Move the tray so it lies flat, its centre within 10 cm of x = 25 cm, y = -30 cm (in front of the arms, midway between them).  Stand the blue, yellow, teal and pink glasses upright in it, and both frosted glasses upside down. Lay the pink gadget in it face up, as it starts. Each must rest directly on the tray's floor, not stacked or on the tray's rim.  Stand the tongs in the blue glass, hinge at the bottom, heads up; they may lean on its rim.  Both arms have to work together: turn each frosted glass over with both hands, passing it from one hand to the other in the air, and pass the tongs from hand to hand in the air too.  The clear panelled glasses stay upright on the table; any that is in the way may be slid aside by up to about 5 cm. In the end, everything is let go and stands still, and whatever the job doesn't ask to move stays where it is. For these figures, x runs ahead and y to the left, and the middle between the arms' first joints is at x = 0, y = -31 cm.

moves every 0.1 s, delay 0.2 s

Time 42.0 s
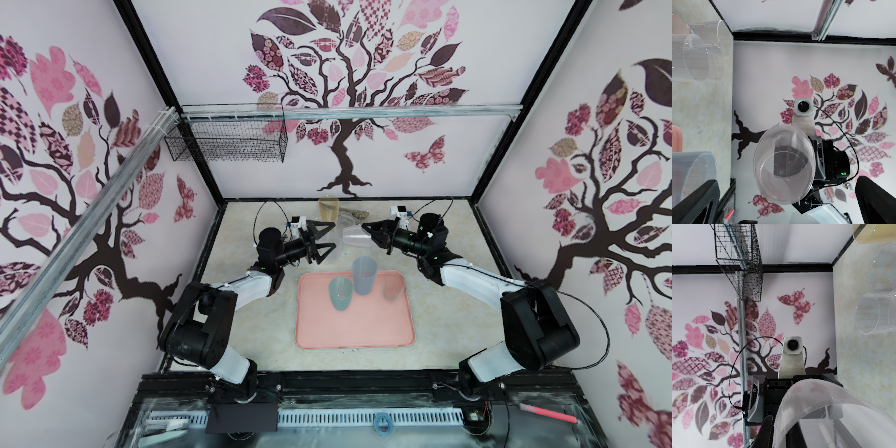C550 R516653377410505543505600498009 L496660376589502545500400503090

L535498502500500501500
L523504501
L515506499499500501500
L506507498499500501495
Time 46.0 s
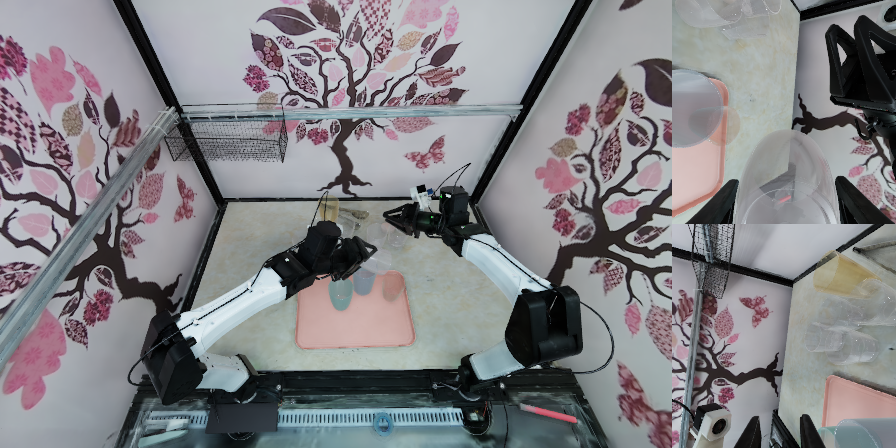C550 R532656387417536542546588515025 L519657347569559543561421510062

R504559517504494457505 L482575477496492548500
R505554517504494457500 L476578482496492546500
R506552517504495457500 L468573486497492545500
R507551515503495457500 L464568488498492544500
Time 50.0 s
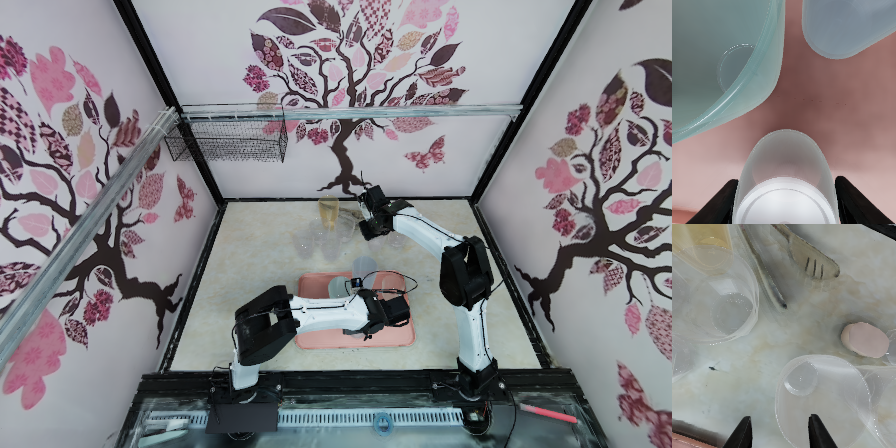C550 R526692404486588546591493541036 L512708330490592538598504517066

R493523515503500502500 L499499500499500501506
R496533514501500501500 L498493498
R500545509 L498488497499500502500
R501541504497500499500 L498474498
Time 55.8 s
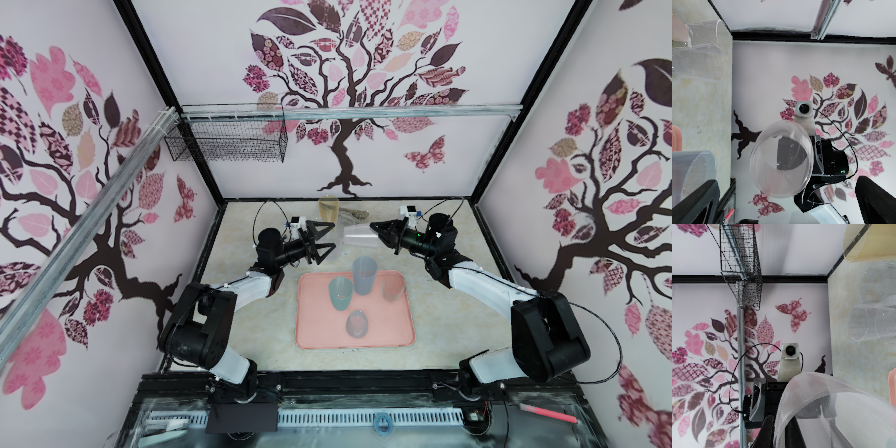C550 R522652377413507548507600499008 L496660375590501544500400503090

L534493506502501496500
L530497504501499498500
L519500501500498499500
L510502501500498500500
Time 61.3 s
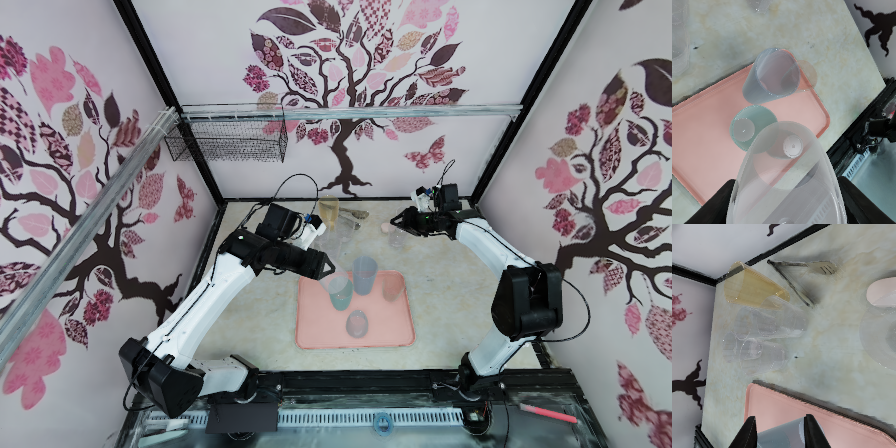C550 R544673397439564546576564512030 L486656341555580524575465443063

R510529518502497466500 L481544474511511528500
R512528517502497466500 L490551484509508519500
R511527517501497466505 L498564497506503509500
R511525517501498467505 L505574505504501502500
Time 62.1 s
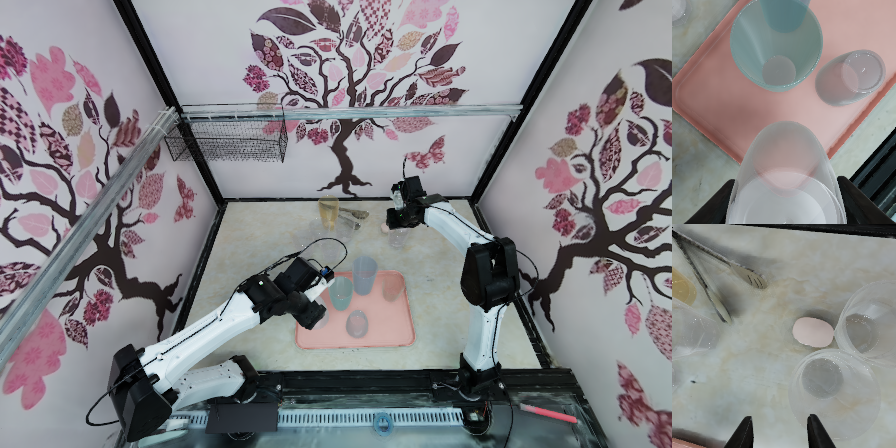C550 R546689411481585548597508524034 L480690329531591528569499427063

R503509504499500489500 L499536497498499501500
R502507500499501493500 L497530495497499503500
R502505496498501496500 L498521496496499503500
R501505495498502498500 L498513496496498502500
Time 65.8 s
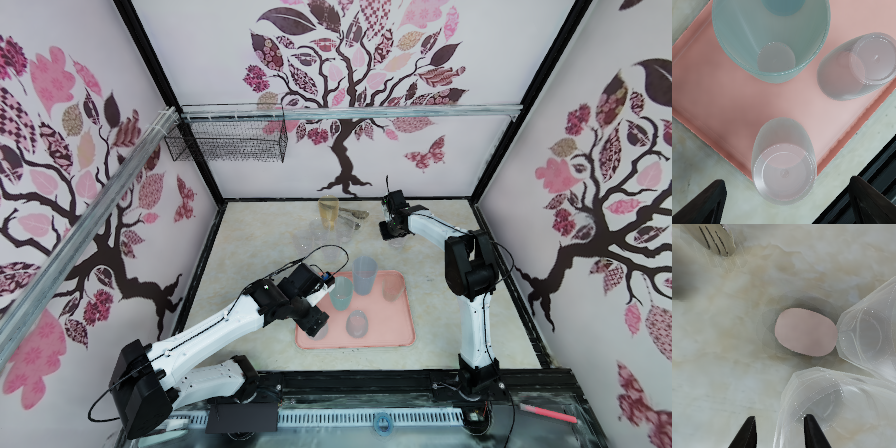C550 R546706413493589546597495525027 L480690328529592526569498428081

R498493505502500501490
R498494504502500501490 L501498502
R499496503502500500492 L501498502
R504499499501500500494 L501498502
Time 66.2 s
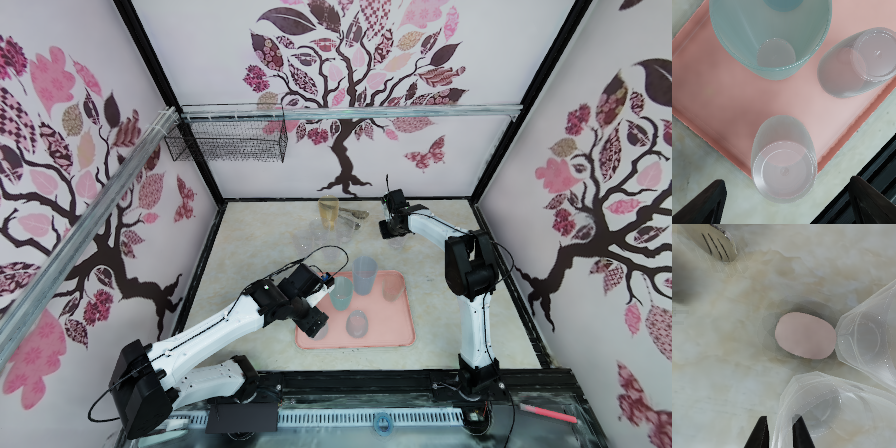C550 R546705414493588547597495525012 L480691328529592525569498428081

R508501497502500501495 L501498502
R517500492502500501495 L501498501
R524498488501499502495 L500499501
R529498484500500501505
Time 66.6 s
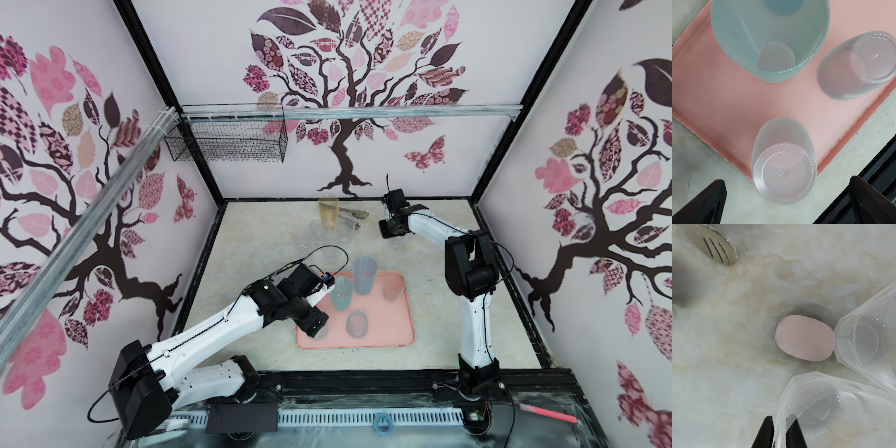C550 R546705414492587549597495524009 L480690328529592526569499428081

R529499482
R521499483
R512498486498498498500
R506496490499498498500
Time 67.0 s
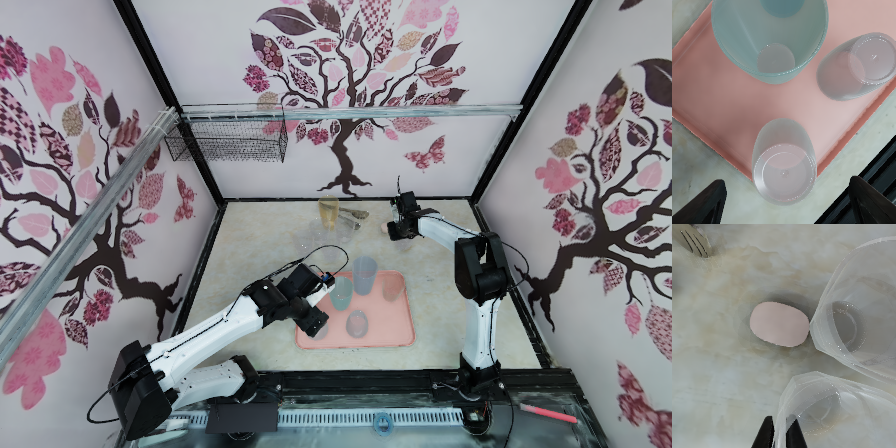C550 R554705411492587549597496522009 L480690328530592527569499427081

R503495492499498497500
R503495492499498498517
R503495492499498498517
R503495492498498498514
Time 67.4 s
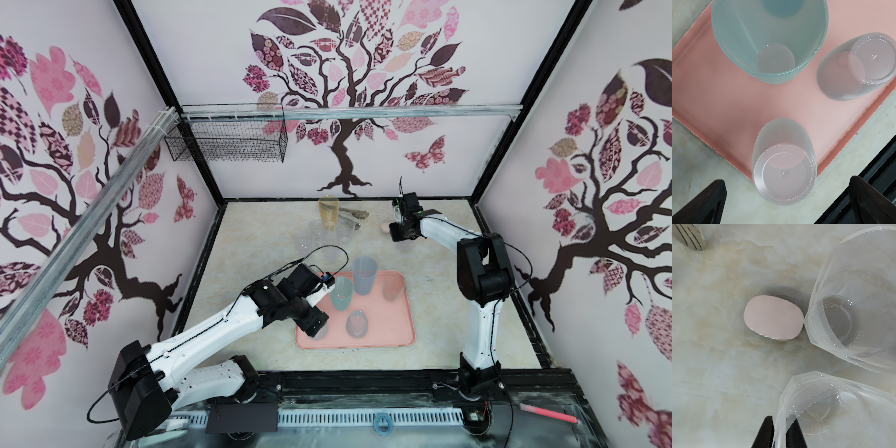C550 R554705410492587549597496523013 L480690328530592527569499427081

R503495492498498498500
R505487492498499499500
R507478493
R508465499502504500500
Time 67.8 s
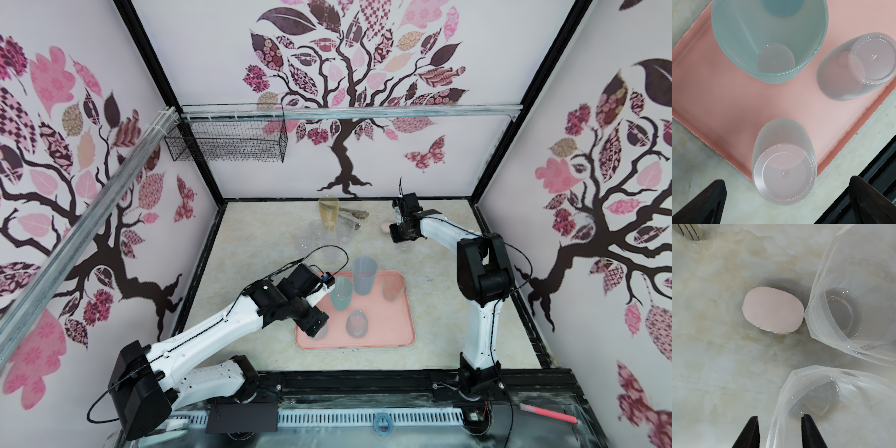C550 R554706409493588546597496523027 L480690328530592527569499427081

R510453504505508499500
R505449514515522499511
R501450522522534499511
R499464520524541498515
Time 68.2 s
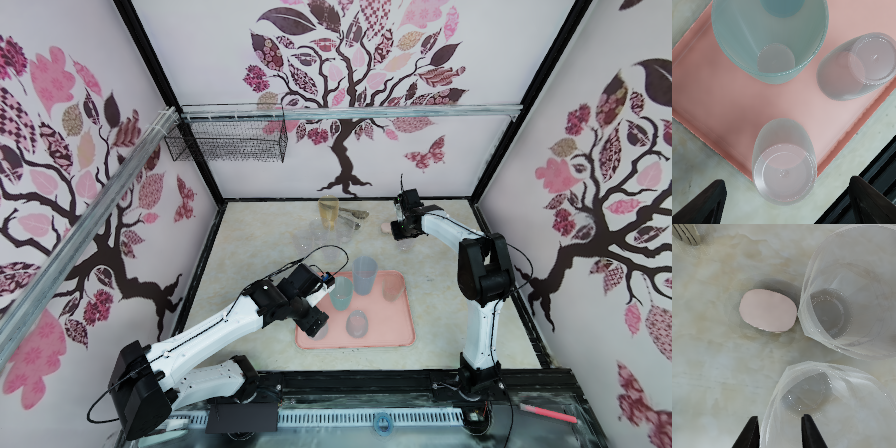C550 R556699411496587549599495516032 L480690328530592527569499427081

R496474519524542498510
R501484516521543497515
R508495512518545495510
R510497508516545494515
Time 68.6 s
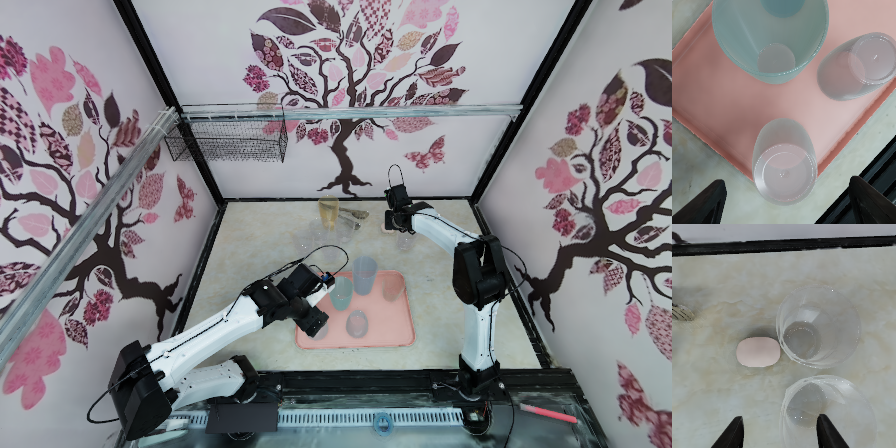C550 R551691416518576562598494480051 L480690328530592527569499427081

R510495504515545492510
R505496506517541493515
R503501507518539493510
R501510505513526494506
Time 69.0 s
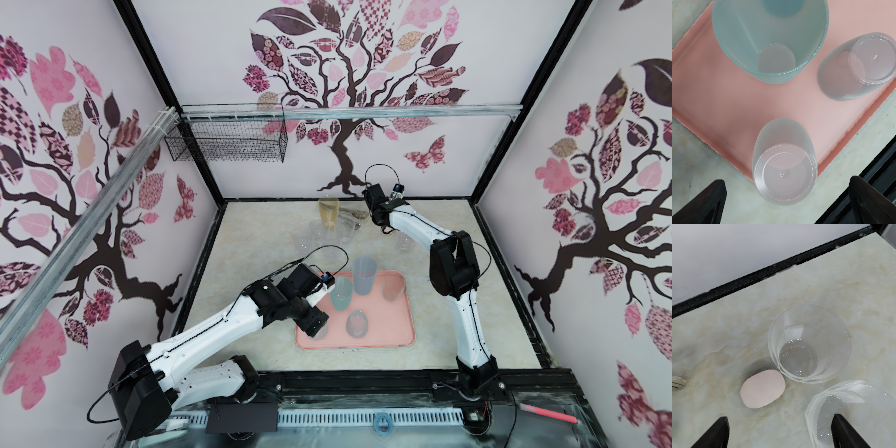C550 R548691424543566561582499443069 L480690328530592527569499427081

R500514505508515495500
R503518500503507495500
R502515504504504496500
R503511501501503495500
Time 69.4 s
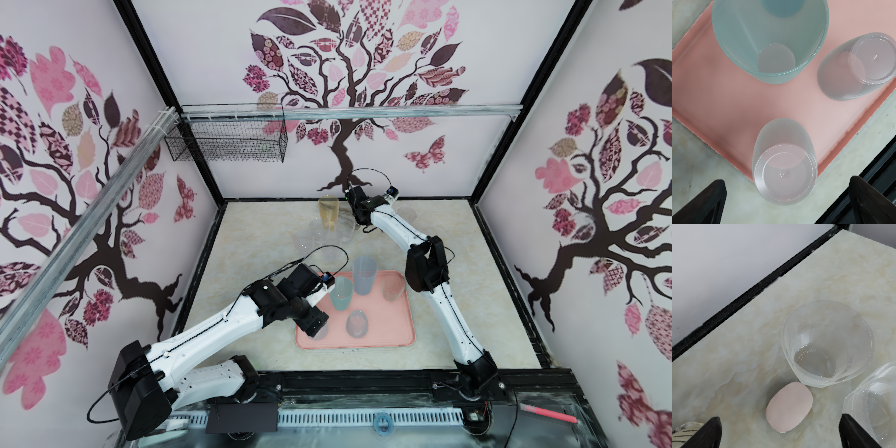C550 R545698428554560559570506429075 L480690328530592527569499427081

R504509498499502493500
R505505496499501493500
R507500494499501493500
R506497494499501493500
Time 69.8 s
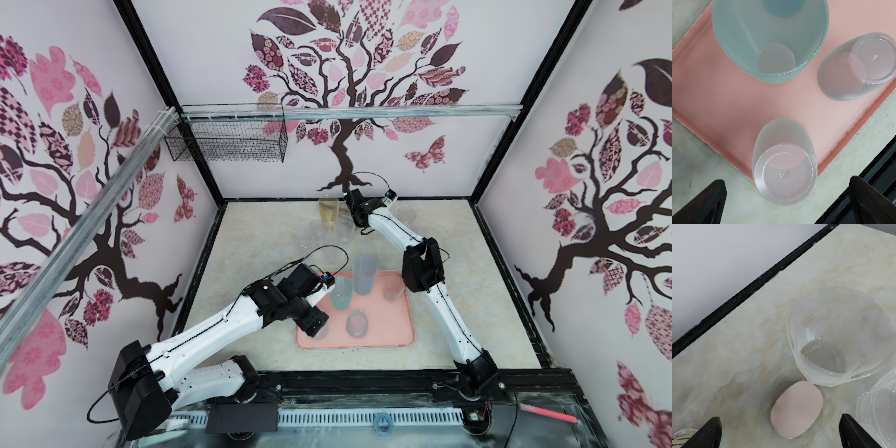C550 R544702429555560558569507428075 L480690328530592527569499427081

R505493495500501494500
R505491496501501494500
R505491496501501494500
R504493496500501495500
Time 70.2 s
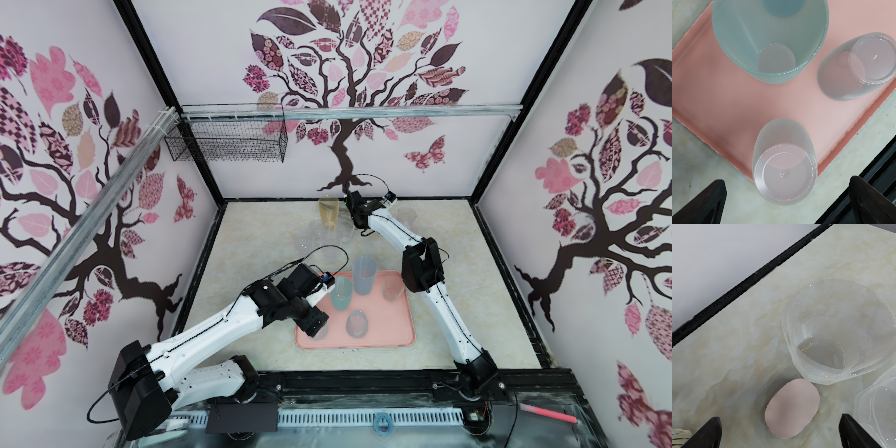C550 R544703429556560558569505428075 L480690328530592527569499427081

R503494496500500496500
R502495497
R502496498
R500491501
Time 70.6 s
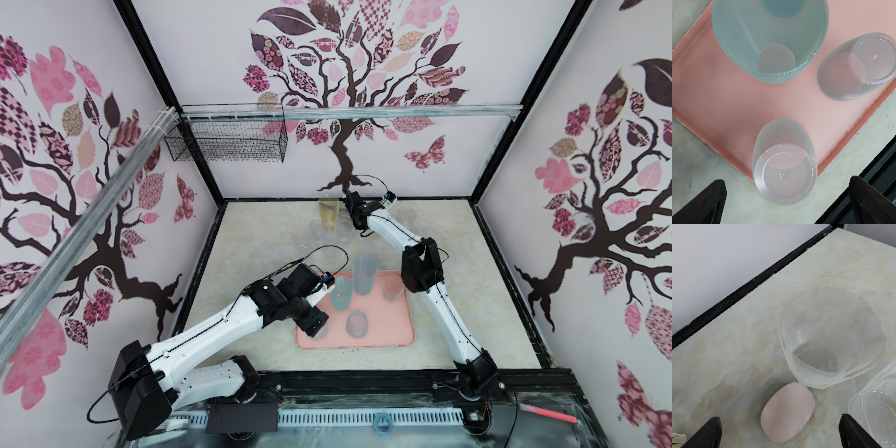C550 R546703427559557557569501427075 L480690328530592527569499427081

R500491502
R500492502
R500494501
R500498501
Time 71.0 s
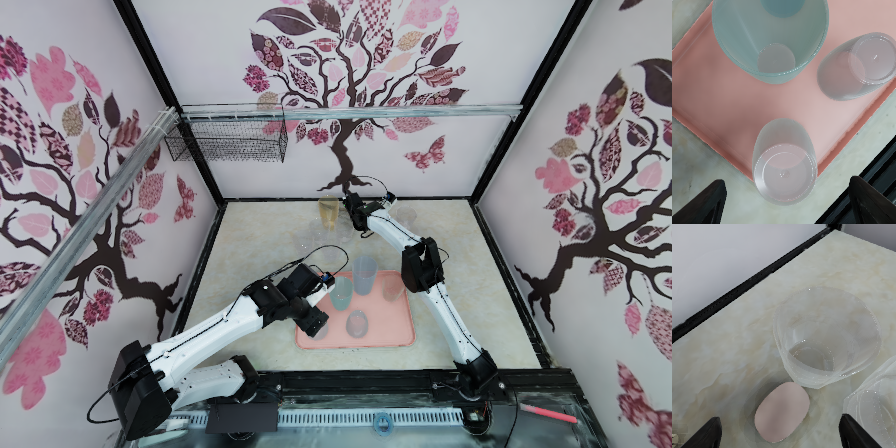C550 R546702427559557557569501428075 L480690328530592527569499427081

hold
R500503501
R500503501
R500503500
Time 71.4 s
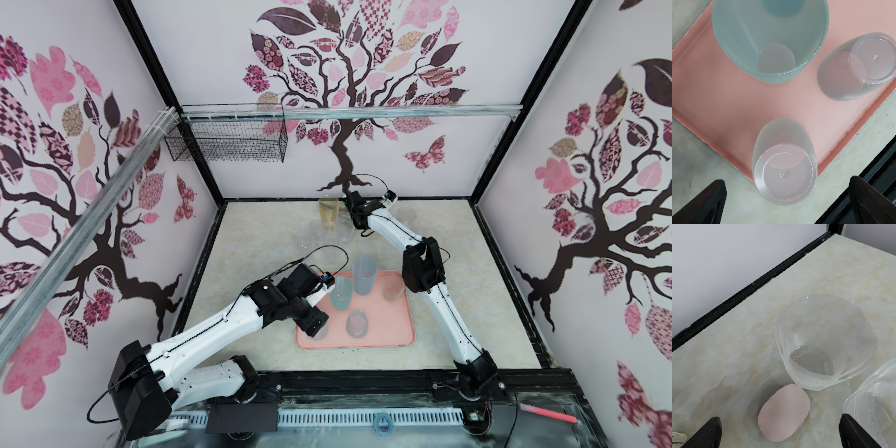C550 R545700428559556558569503428075 L480690328530592527569499427081

R500503500
R500503500
R500503500
R500503500
R500503500
R500503500
R499508501499501501500 L500498505500499500500
R498512501499501502500 L499496511501498500500
R496524503499501504500 L500487525502495498500
R495539503497501505500 L502476537505494497500
R499552503496501504500 L505463551508492494500
R502561503494501503500 L506458558510491493500
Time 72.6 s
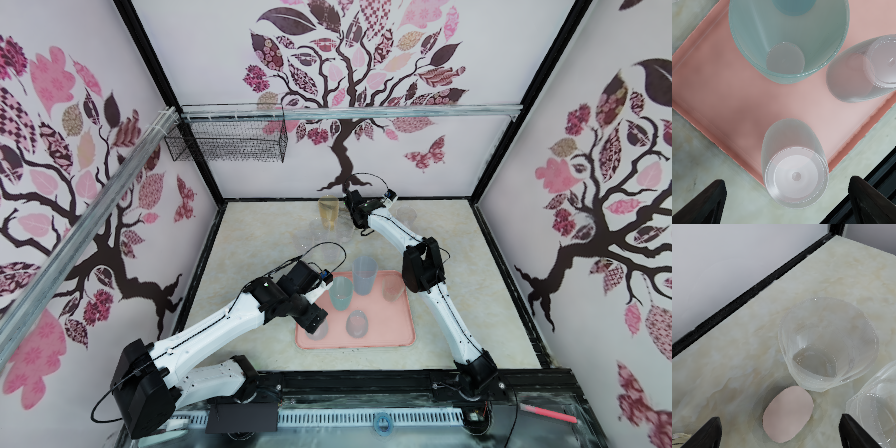C550 R545701428558556559569505427075 L479689334527592529573500432081

R508556505494500502500 L505459561511490493500
R514549508495501502500 L504461562511490493500
R516541507496501501500 L504464562511490494500
R514535506496500501500 L503466565511489493500
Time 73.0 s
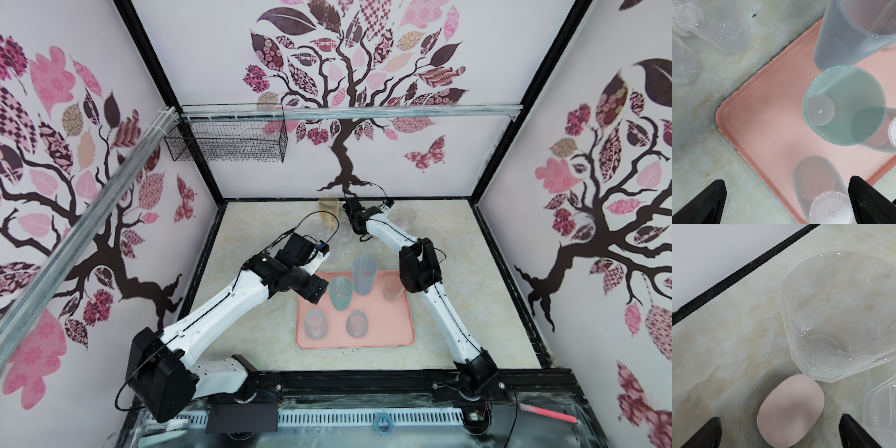C550 R546713429558559556568503427075 L479678351528587540581501441081

R506529502497499501500 L503470567512488493495
R499524501 L501473568512487493495
R495517500499499501500 L501477570512486493490
R493512501 L500480571513486492490
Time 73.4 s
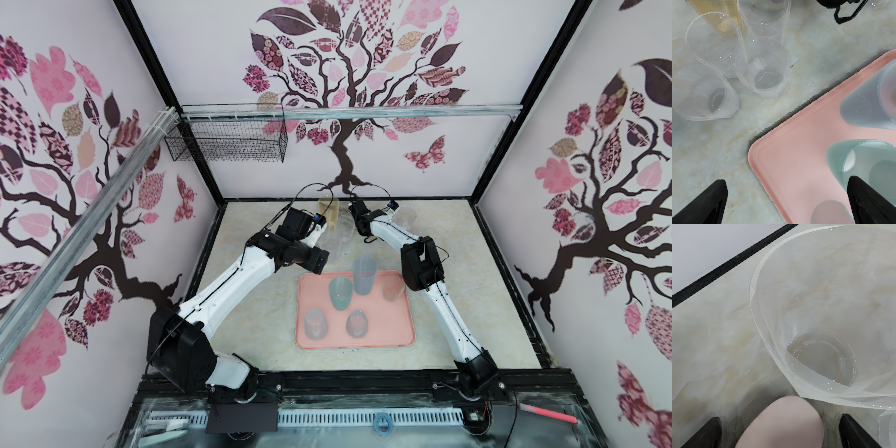C550 R550717431559559555567503426075 L479672370526583550587502451076

R495513500499499501495 L499483572513486492490
R497513500499500501495 L499485572513486493490
R498513500498500500490 L499485573513486493490
R498513499498500500490 L499485573513486493490
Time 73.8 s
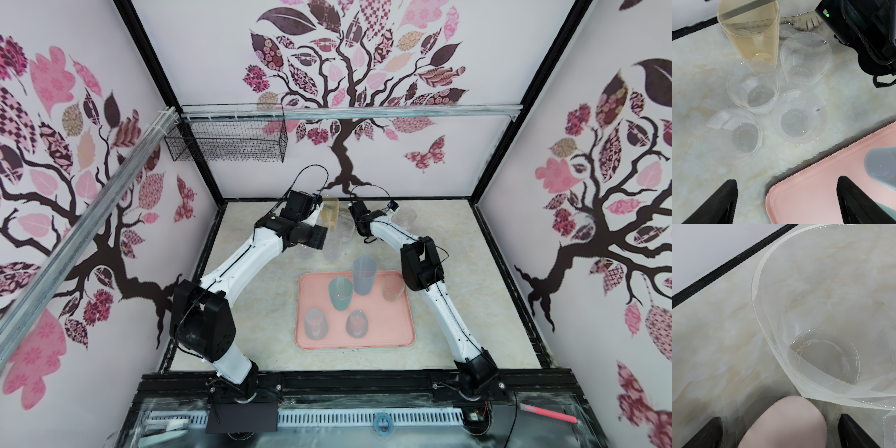C550 R550717431559559556567504426071 L478671390522578559593501464061

R498513499498500500490 L497486577513486493490
R500514497497500500490 L496487582514486493490
R502512493495500499490 L496493578514486493490
R504507489493500499490 L496500570514486493490
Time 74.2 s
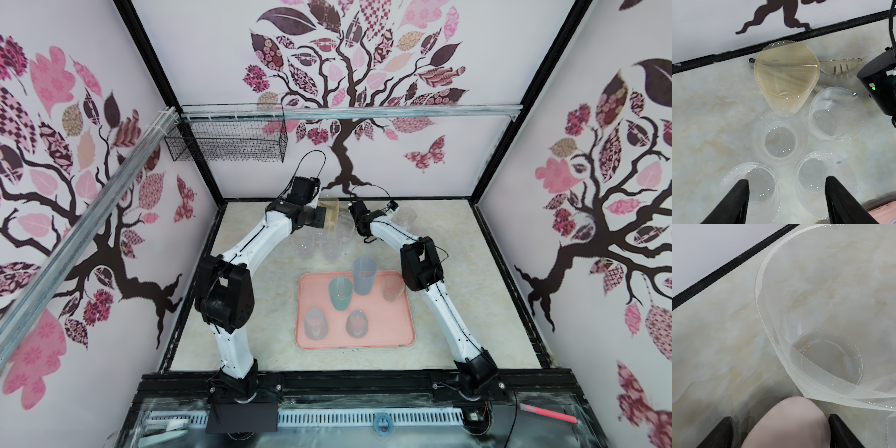C550 R550718432559559556567503426056 L478672412517572567597500476046

R497488487495500500490 L497505555513487493493
R490472485496500501490 L498505547513489494500
R486463483497500501495 L499502539512491495500
R482457486500499502495 L499498537511492495500
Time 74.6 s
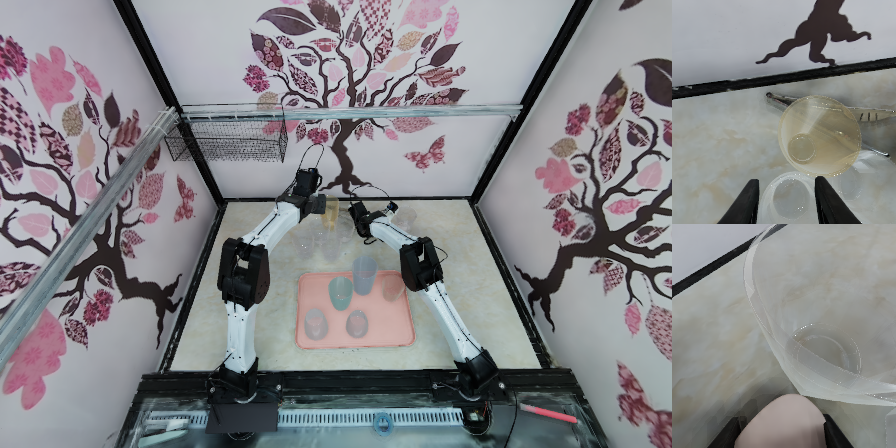C550 R550719429560560553567499426050 L477680428511568573599498487036

R485467491502499502495 L501493527509495496500
R491475496503500502505 L504489518507497498500
R496477500504501502500 L503487512506498498500
R499476502505501503500 L503486511506499498500
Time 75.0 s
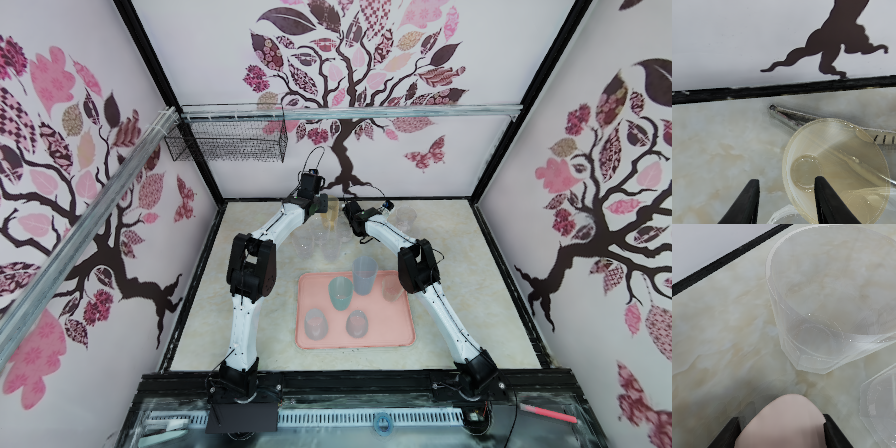C550 R545714426559561553568497427050 L477684434509565576600496492036

R499480501504501502500 L503489509505499498500
R500481501504501502500 L503490509505499498500
R500481501504501502500 L503490509505499498500
R499481501504501502500 L503490509505499498500
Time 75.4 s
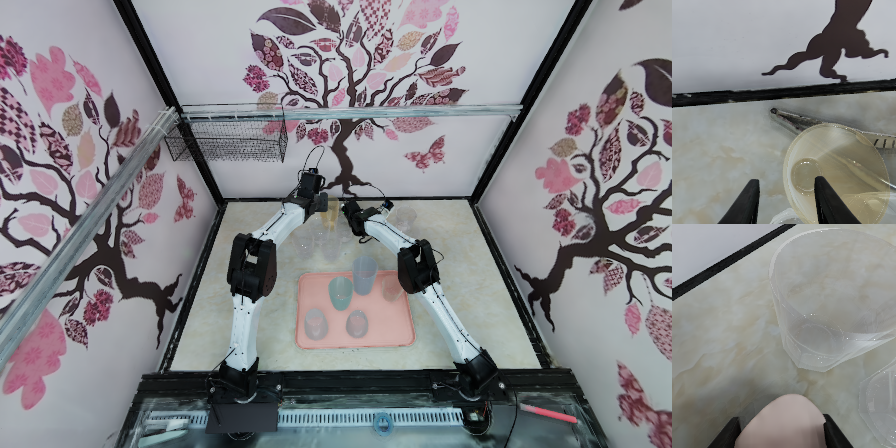C550 R545713426559561554568499427050 L477683434508564576600496492036

R500482501503501502500 L503491508504499499500
R500486501503501501500 L503494506503500499500
R500492500 L501497503
R500497499
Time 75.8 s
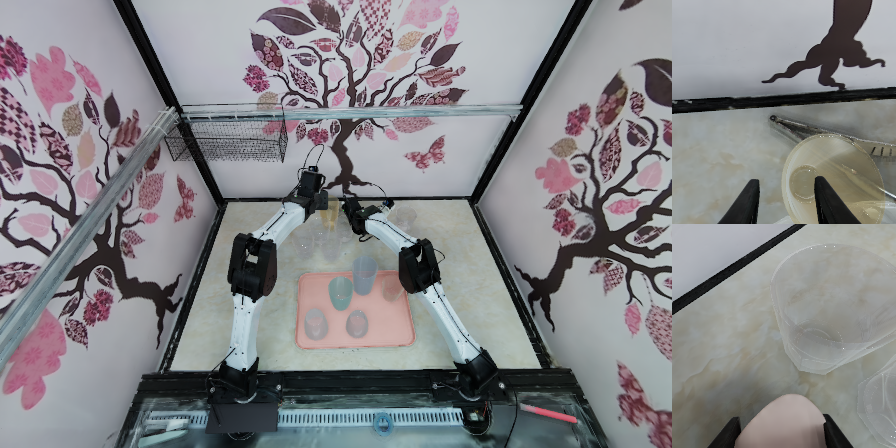C550 R544709427558560555568502426050 L478680436509561579600495493036

hold
L501502499
hold
hold
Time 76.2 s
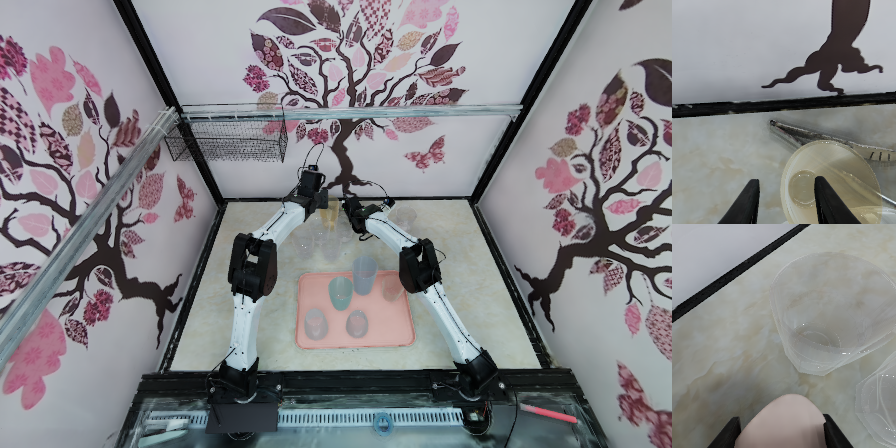C550 R544709427558560555567503426050 L478680437509561579600495493036

hold
hold
hold
hold
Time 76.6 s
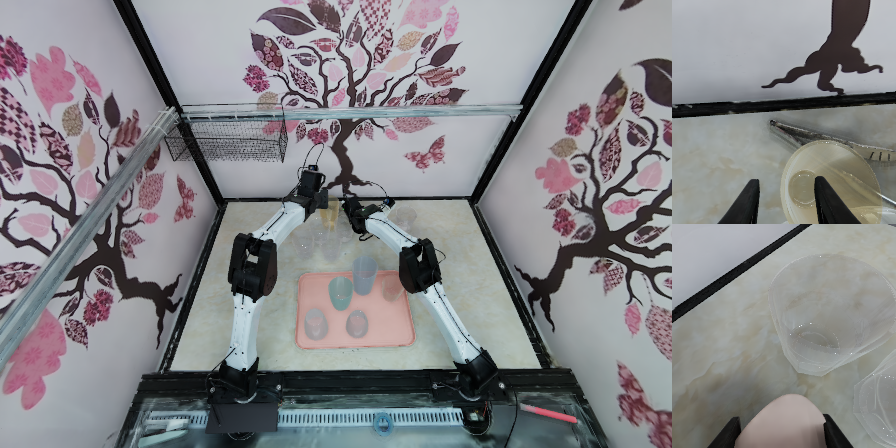C550 R544708427559560555567502426050 L478680437509561579600495493036

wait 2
R496495498500497500500 L500504501
R492491494499495500500 L501506503
R483464484500489501500 L501520505
R474438477501485502500 L501531506499501500500
R476434462502482503500 L501534504498501500500
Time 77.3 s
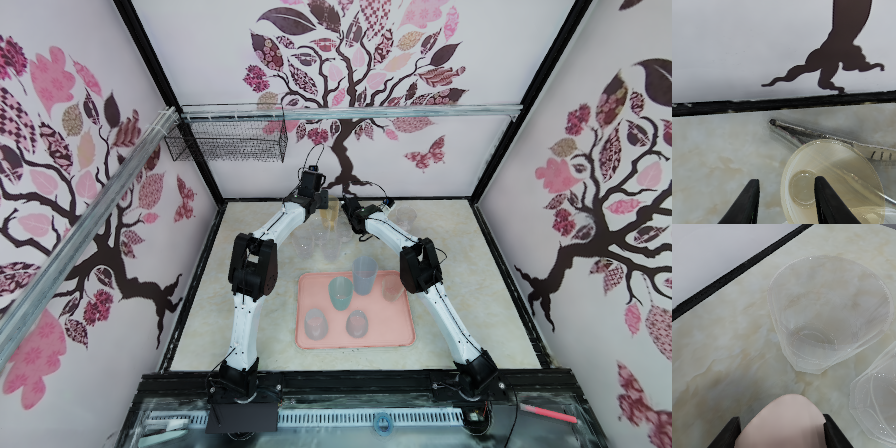C550 R543706424558560556569501428050 L478682437509561579600495493036

R480441453504481505500 L501535502497500500500
R497468433500481503500 L500525502
R506486425498481502500 L500519502
R512496420496481501500 L499514500498500501495
